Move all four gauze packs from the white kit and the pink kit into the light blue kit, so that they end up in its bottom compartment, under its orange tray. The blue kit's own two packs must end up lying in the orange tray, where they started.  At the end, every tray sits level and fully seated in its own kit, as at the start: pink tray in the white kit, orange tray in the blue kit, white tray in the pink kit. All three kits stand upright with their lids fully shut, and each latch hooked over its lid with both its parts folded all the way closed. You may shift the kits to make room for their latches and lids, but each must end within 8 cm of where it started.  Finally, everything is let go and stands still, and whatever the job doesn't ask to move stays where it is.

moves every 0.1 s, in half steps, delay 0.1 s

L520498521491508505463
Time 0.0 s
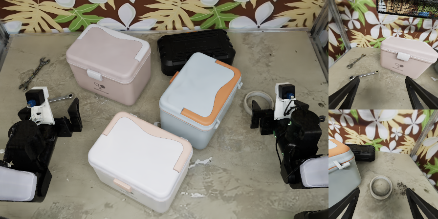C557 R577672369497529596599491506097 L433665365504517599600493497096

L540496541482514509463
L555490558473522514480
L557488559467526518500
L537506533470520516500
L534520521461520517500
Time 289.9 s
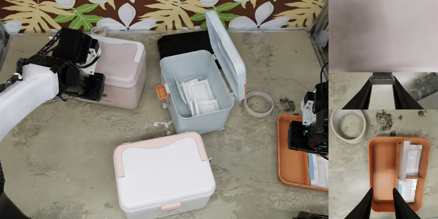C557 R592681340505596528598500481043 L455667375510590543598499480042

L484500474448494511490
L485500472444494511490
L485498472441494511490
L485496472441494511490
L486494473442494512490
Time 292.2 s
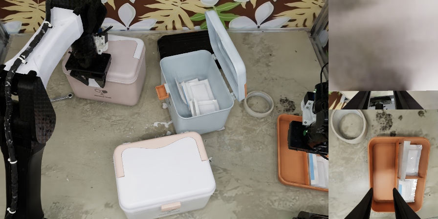C557 R592681340505596528598500481043 L455667378501600499598499482042

L493510493495496503490
L493510493494496501490
L493508493494496501490
L496508493494498501490
L494508494494498501490
L496508493
L496508493
L496508493
L496508493
L496508493
L496510493503498501490
L496510493511498498490
L495512496517498497490
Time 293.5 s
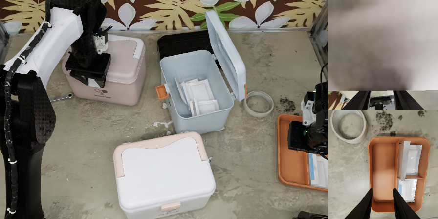C557 R592681340505596528598500481043 L455667379501600501598499482042

L497512495520498497490
L497510495520496497490
L497510495520496497490
L498510497520496497490
L500510496520496497490
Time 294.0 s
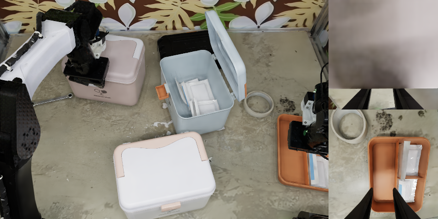C557 R592681340505596528598500481043 L455668379504598517598499481042

L500510496520496497490
L500510496520496497490
L500508496520496497490
L500508496520496497490
L500508496520496497490
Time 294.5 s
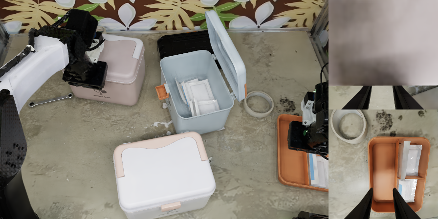C557 R592681340505596528598500481043 L455669380507594533598499481042

L500506496521496496490
L501506494521496496490
L501504494521498496490
L501504494521498496490
L500504493521498496490
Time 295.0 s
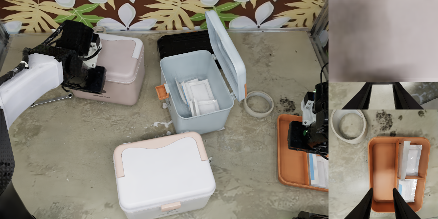C557 R592681340505596528598500481043 L455669381510588547598499482042

L502504492521498496490
L502504492521498496490
L502504492521498496490
L502504492521498496490
L504504495515498498490
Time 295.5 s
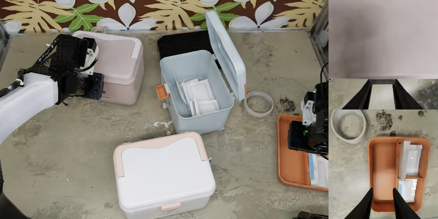C557 R592681340505596528598500481043 L454669380512580559598499482042

L505504497509500499490
L506502499
L507502496
L507504496
L507502496
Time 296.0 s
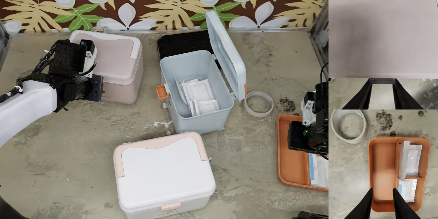C557 R592681340505596528598500481043 L454669380511578562599499483042

L507502496
L507504496
L507502496
L507502496
L507504493
L507502493
L506502494
L506506491492502503490
L506510487486502504490
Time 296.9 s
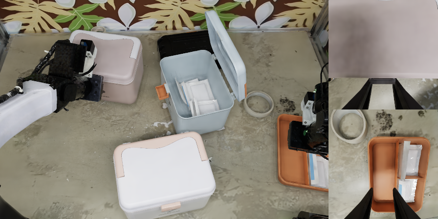C557 R592681340505596528598500481043 L454669380511577562599499483042

L506510491482502504490
L506510491477502505490
L506508491477502505490
L507508493477502505490
L507506493483502503490
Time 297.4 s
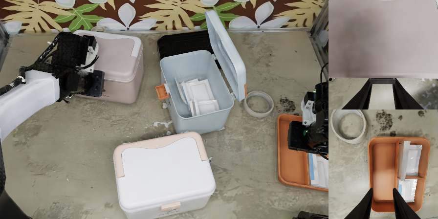C557 R592681340505596528598500481043 L454669382510582556599499484042

L506506494489502502490
L507506493492502503490
L507506496494502501490
L508504497494502501490
L508506497494504501490
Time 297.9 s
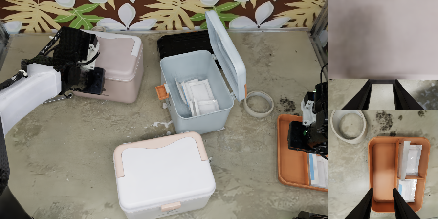C557 R592681340505596528598500481043 L454669383509584554599499484042

L508504497
L507506496
L507506493
L507506493
L506506494
L506506494
L507506493
L506506494
L506506494
L507506493
L506506494
L506506494
L506504494
R500512500 L506504494
R503524501 L506506494
R503536501 L506506494
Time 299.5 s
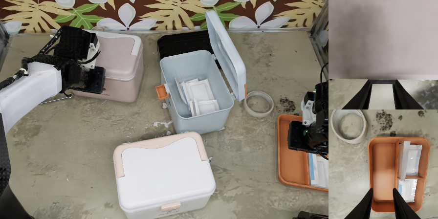C557 R592682340505596529598500481043 L454669383509584553599499484042

R503544501 L506504494
R504532502 L506506494
R504526507 L506506494
R505524509 L506506494
R503528505 L506506494
